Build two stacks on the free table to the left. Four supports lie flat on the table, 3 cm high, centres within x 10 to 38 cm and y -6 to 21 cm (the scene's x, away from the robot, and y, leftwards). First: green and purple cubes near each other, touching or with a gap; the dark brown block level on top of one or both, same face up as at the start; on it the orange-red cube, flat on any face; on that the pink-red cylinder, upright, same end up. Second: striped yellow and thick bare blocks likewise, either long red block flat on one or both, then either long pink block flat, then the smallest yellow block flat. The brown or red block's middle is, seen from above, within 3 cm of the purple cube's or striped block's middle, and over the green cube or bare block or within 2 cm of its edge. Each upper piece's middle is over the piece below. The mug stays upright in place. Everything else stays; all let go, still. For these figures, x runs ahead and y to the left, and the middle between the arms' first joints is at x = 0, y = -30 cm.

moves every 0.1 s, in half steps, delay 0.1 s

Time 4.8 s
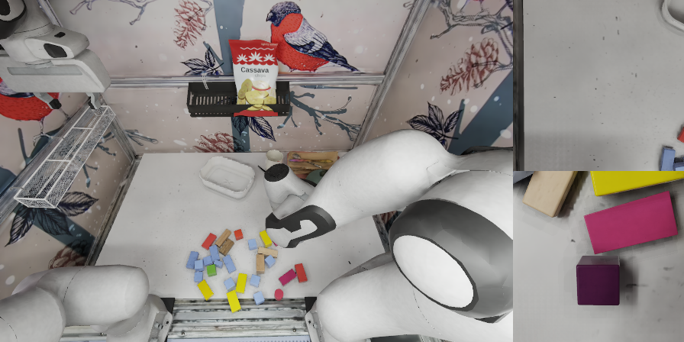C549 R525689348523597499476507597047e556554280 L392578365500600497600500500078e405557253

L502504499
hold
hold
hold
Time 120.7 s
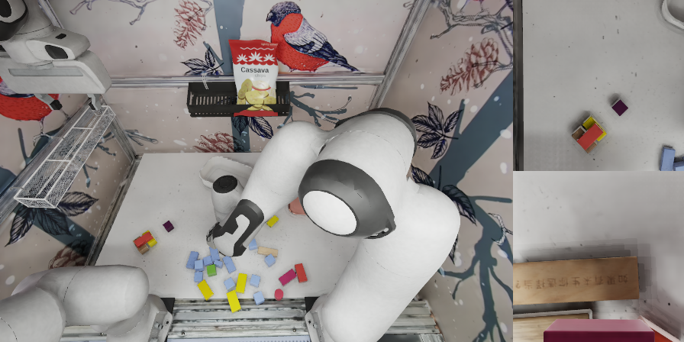C549 R468700346496600500555502584028e532562305 L392579364500600497600500500078e405557252

R416502501502456493500
R427502503502462493500
R420500503502460493500
R415500504502456493500
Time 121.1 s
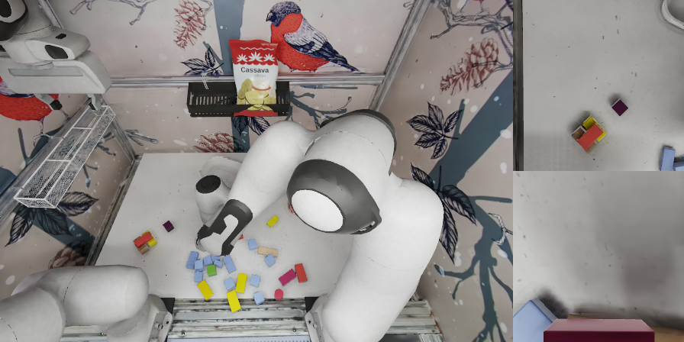C549 R457700345496600499539502592028e527565308 L392579364500600497600500500078e405557252

R426500505504462492500
R419500506504460492500
R415500507504458492500
R425500507504462492500
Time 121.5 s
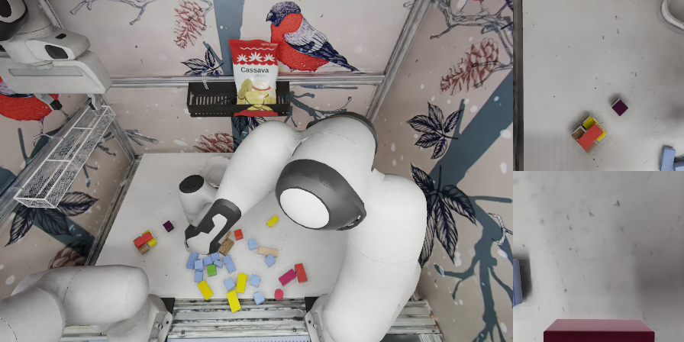C549 R445699344496600499520502598028e523568311 L392579364500600497600500500078e405557252

R420500507504460492500
R415500507505458494500
R426500508507462492500
R419500509507460492500
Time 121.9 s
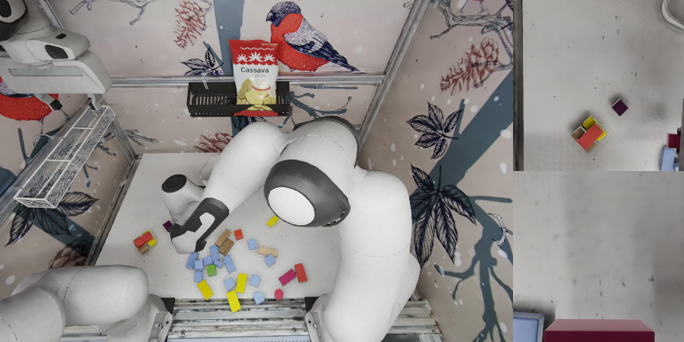C549 R433698343496600498501502600028e519572314 L392579364500600497600500500078e405557252

R413500508507458492500
R424500509507462492500
R417500510507460492500
R413502511508458494500
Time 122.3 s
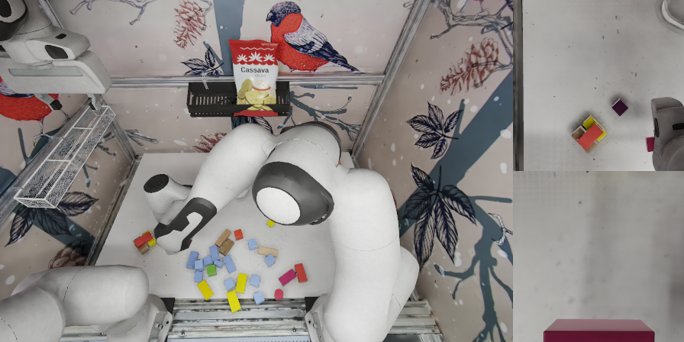C549 R422698343496600497482502598028e514576316 L392579364500600497600500500078e405557252

R424500512508462494500
R418500511508462494500
R413500511510458493500
R424500512510464493500
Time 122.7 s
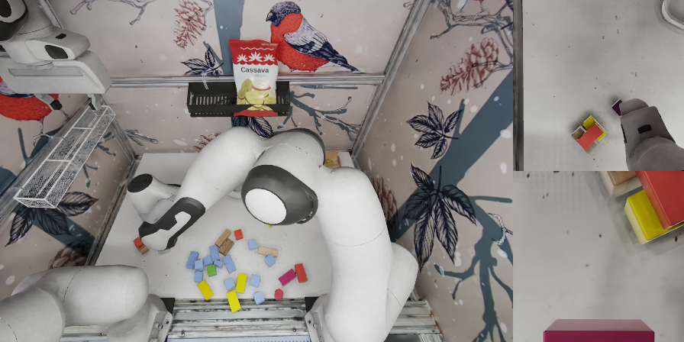C549 R409697342496600496461502592028e508583319 L392579364500600497600500500078e405557252

R416500511510462493500
R411500512510458493500
R421500512510464493500
R420510513511464494500
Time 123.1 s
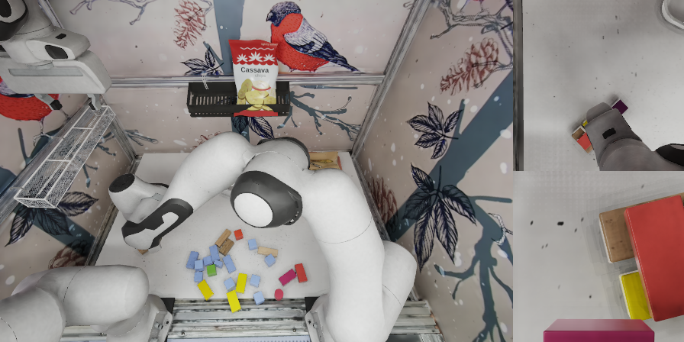C549 R399697341497600495446502584028e503589320 L392579364500600497600500500078e405557252

R425518514511466494500
R431522515511468494500
R448532514511476494500
R464536515511486494500
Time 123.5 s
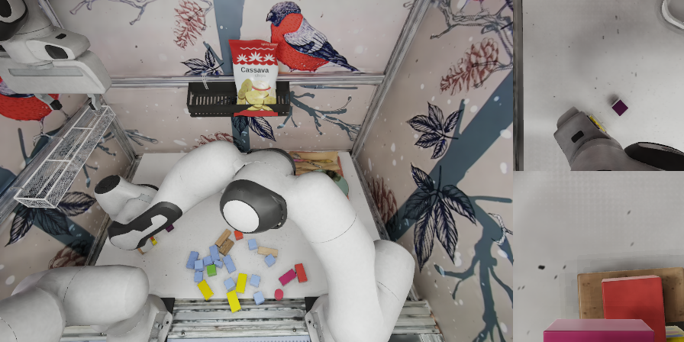C549 R390699341497600495434502575028e498597321 L392579364500600497600500500078e405557252

R479534516512492493500
R488528517512494493500
R490516517512494493500
R492506516512496493500
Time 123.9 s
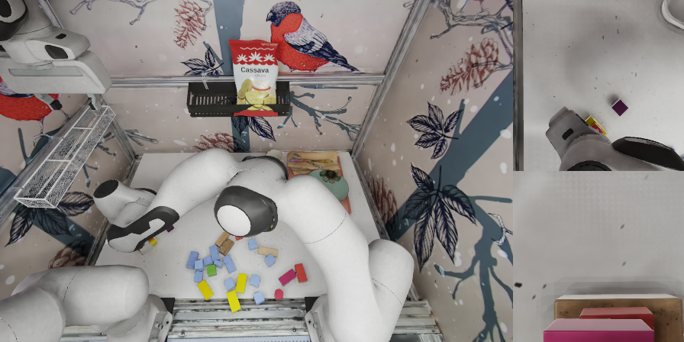C549 R388705341497600494432502573028e495602322 L392579364500600497600500500078e405557252

R494500515514496495500
R498496514514498492500
R498496514514496492500
R500496513514498492500
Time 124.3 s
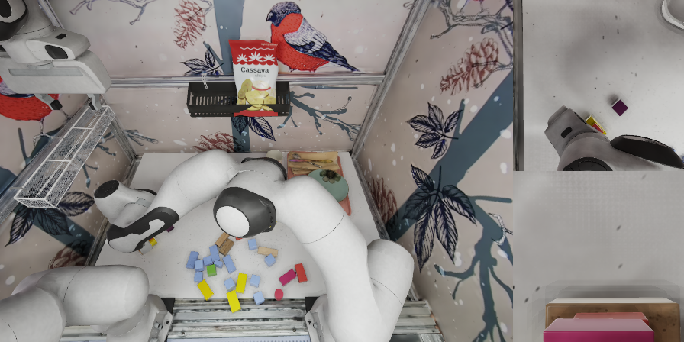C549 R387705341497600494431502573028e494603322 L392579364500600497600500500078e405557252

R498496514515498494500
R498502511512500496500
R499510508508502497500
R500516503505502496500
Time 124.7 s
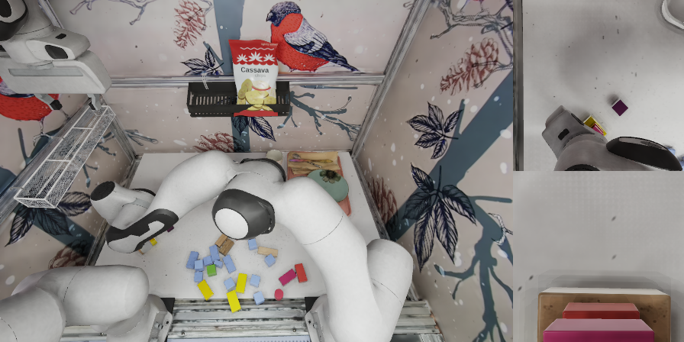C549 R387705342499600499430500571028e494604321 L392579364500600497600500500078e405557252

R501518504
R501516504
R500512503
R500508503
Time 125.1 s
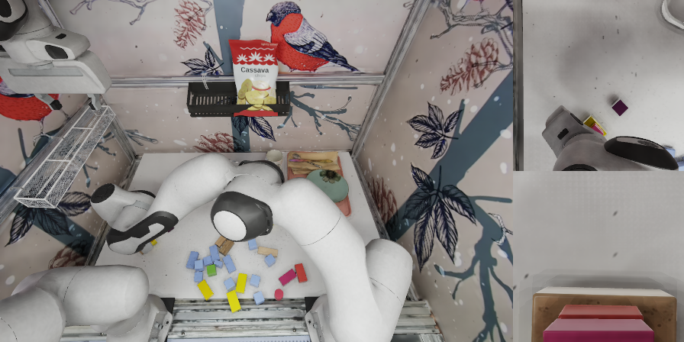C549 R387708342500600499429501571028e493605321 L392579364500600497600500500078e405557252

R500504503
hold
hold
hold
hold
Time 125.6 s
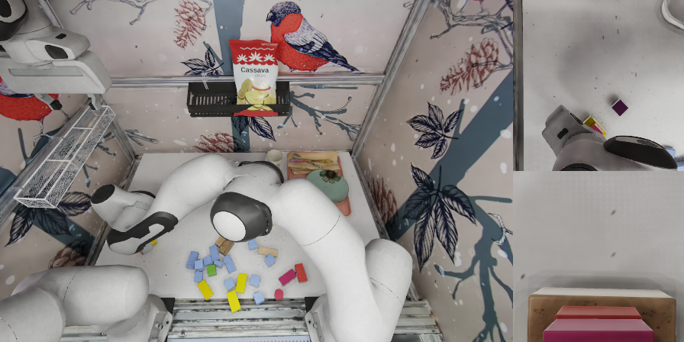C549 R387708343500600499430500571028e493606321 L392579364500600497600500500078e405557252

hold
hold
hold
hold
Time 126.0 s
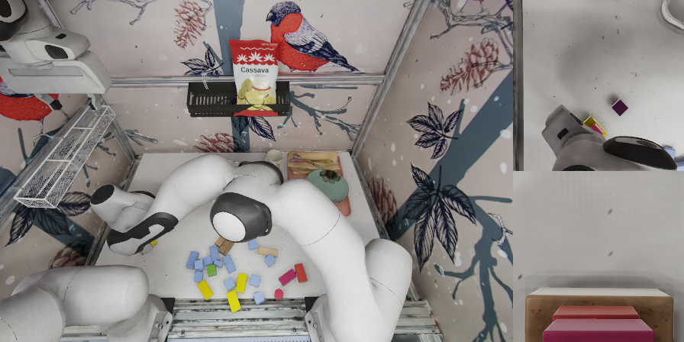C549 R387708343500600500431500572028e493606321 L392579364500600497600500500078e405557252

hold
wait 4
R503502500500500500531
R503502500500500500531
R500500500498500501523
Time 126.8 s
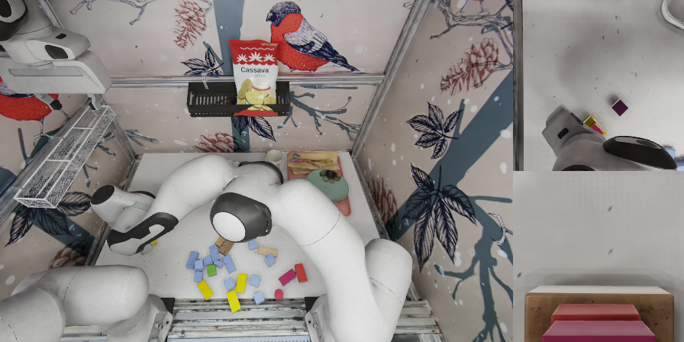C549 R387709343501600500431500572058e492606321 L392579364500600497600500500078e405557252

R498494497
R495490496
R495488496
R495490496
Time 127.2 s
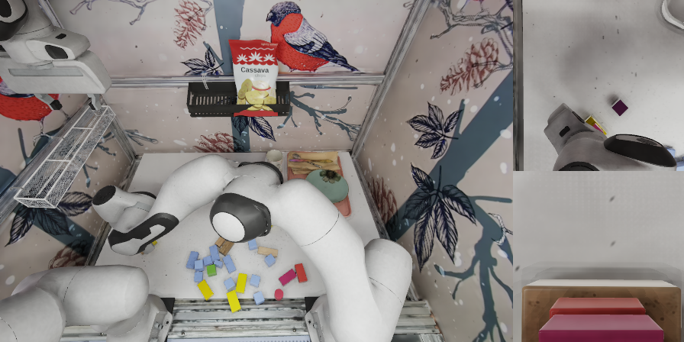C549 R387709343501600500431500572059e492606321 L392579364500600497600500500078e405557252

R496490495
R499494498
R502480499
R503466500
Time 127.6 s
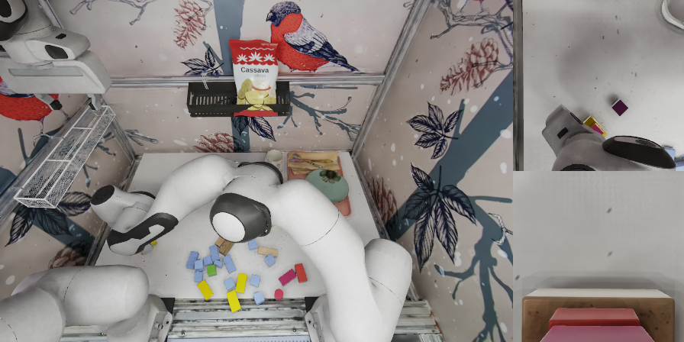C549 R386708343500600500431500572059e493605321 L392579364500600497600500500078e405557252

R506434501
R510408500
R541410504498500497494
R572420509496500495494
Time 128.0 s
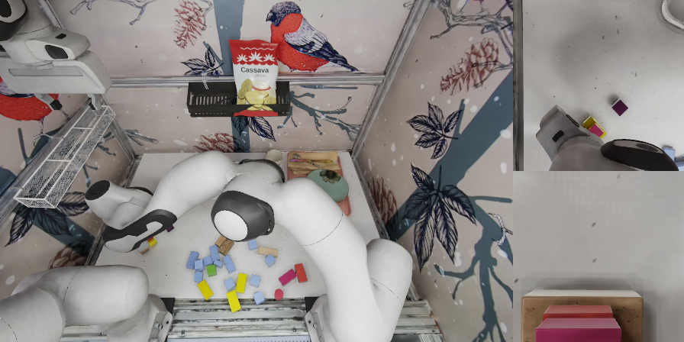C549 R385698344498600502431497572055e495601321 L392579364500600497600500500078e405557252

R594442509496500495487
R613468510494500495494
R620486510495500496494
R623498507493498498508
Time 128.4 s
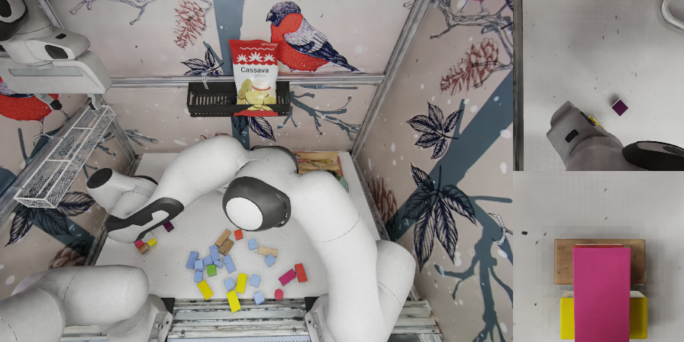C549 R395691347499600503431497573041e502591321 L392579364500600497600500500078e405557252

R600502502493496500500
R598500501493496500500
R600498502493496500500
R609498505493496500500
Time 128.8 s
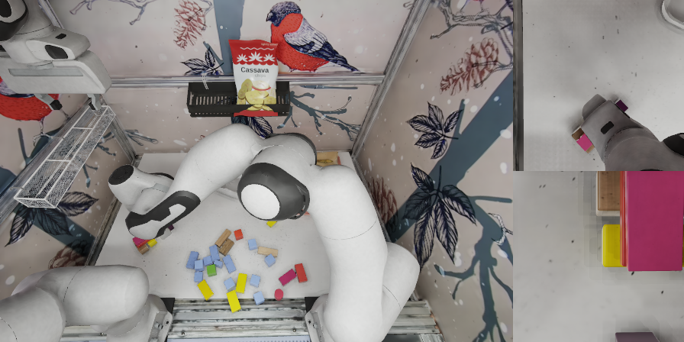C549 R408692350500600503431498573042e509584322 L392579364500600497600500500078e405557252

R591496501493498500500
R595496503493498500500
R598494504494498502500
R606496508494496502500
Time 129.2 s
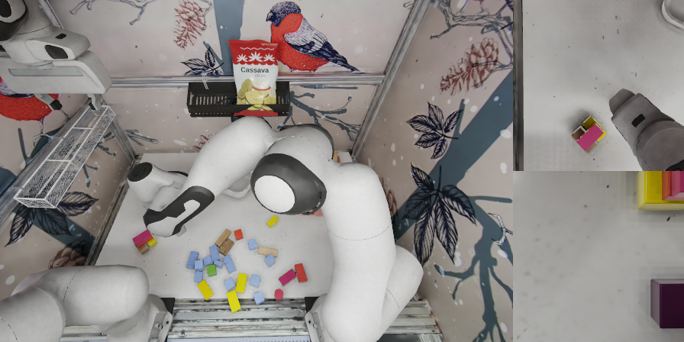C549 R420692352500600502431499573042e516578322 L392579364500600497600500500078e405557252

R589496505494496502500
R594494505
R596494505
R603496507
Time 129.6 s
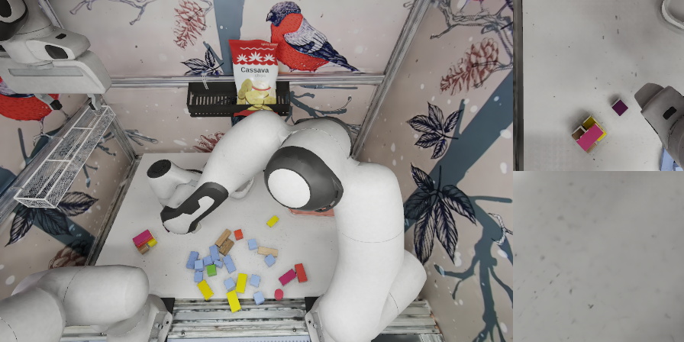C549 R433692356500600502430499572042e523573320 L392579364500600497600500500078e405557252

R588494504
R592494506
R594494505
R603494507
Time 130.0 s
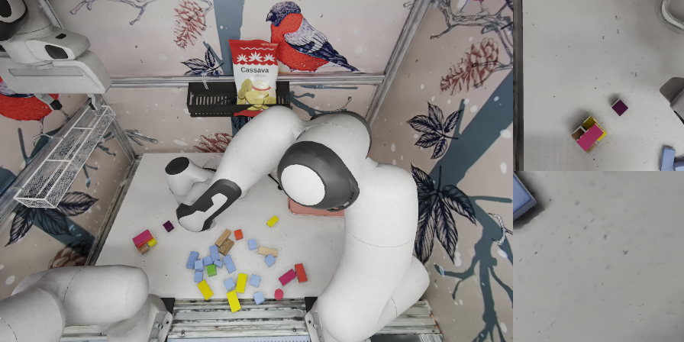C549 R443693358500600501430499572042e527570319 L392579364500600497600500500078e405557252

R586494505
R589494505
R592494506
R600494507
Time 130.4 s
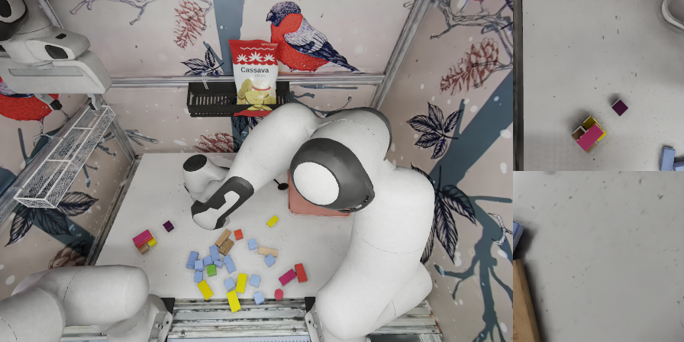C549 R455693360500600501430500572042e533566316 L392579364500600497600500500078e405557252

R585494506
R588494507
R590494507498496501500
R599496508
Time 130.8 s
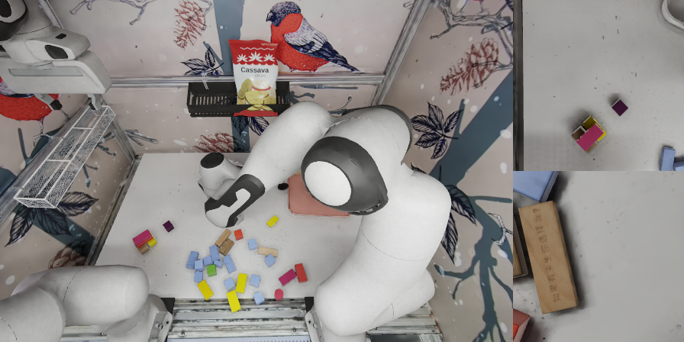C549 R467693363501600500430500571042e537564314 L392579364500600497600500500078e405557252

R582494506
R586494508
R589494508
R600494510
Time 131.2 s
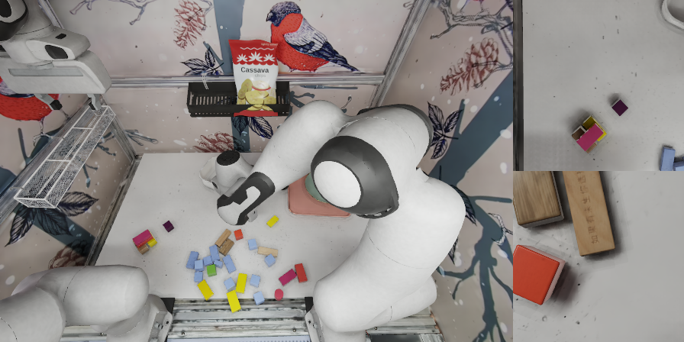C549 R478694366501600500429501571042e541562311 L392579364500600497600500500078e405557252

R584494509
R590494510
R591496511
R600496512
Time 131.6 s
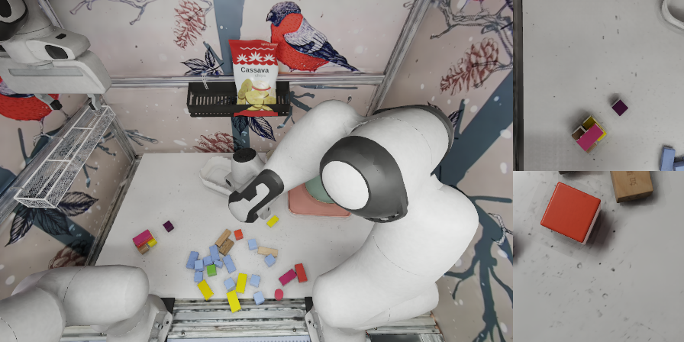C549 R490694368501600500429501571042e544560308 L392579364500600497600500500078e405557252

R584496509
R586496511
R582494509
R579494508
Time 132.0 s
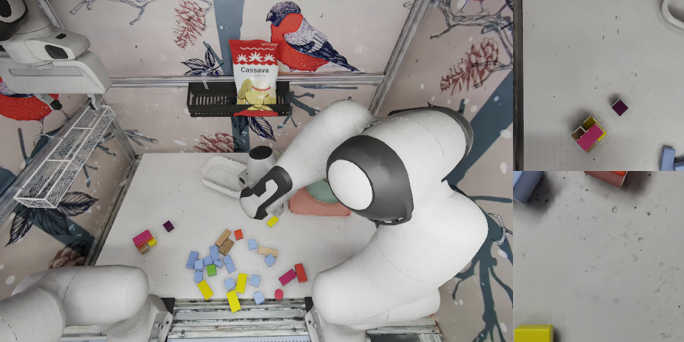C549 R502694371501600499429501571042e546559306 L392579364500600497600500500078e405557252

R575494506
R562496503
R551496501
R543496500
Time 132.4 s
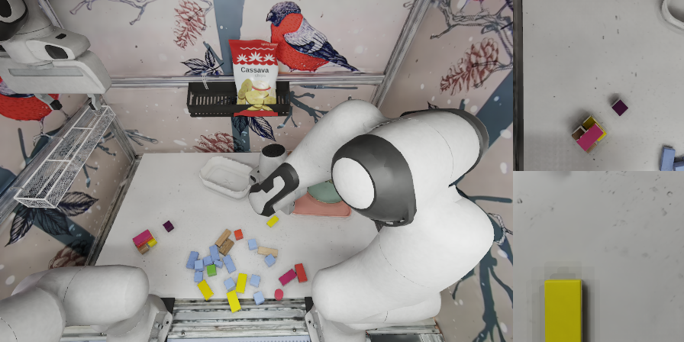C549 R510694373501600499429501571042e548558305 L392579364500600497600500500078e405557252

R537494499
R534494499
R534494499
R533494497
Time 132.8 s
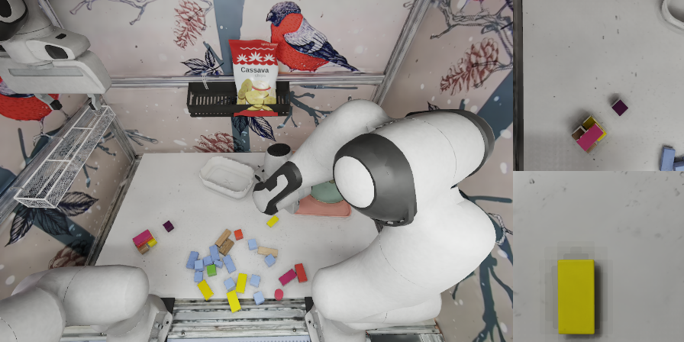C549 R513694374501600499429501571042e549558305 L392579364500600497600500500078e405557252

R533496497
R529496496
R524496495
R518494494
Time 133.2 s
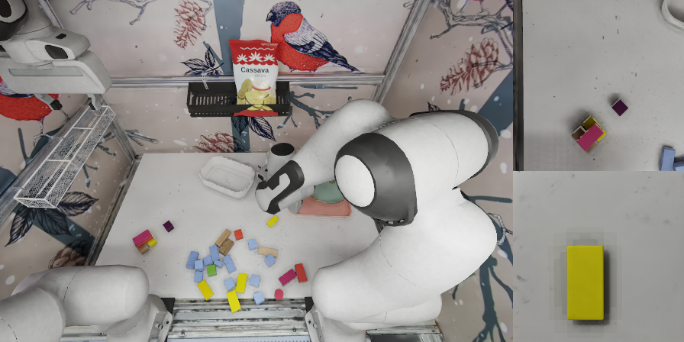C549 R516694374501600499429501571042e549558305 L392579364500600497600500500078e405557252

R515494494
R514494495
R514494495
R510496497
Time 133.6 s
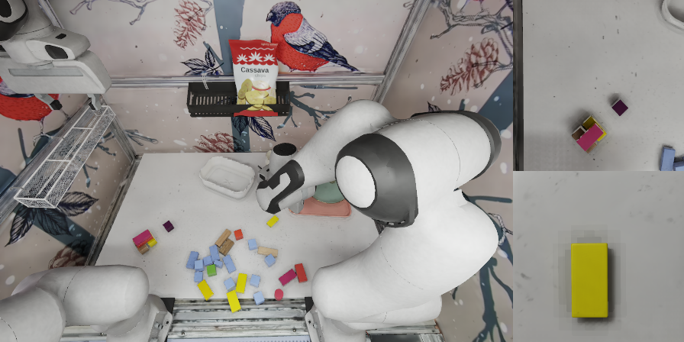C549 R517694374500600499429500571042e549558304 L392579364500600497600500500078e405557252

R506498498
hold
hold
hold
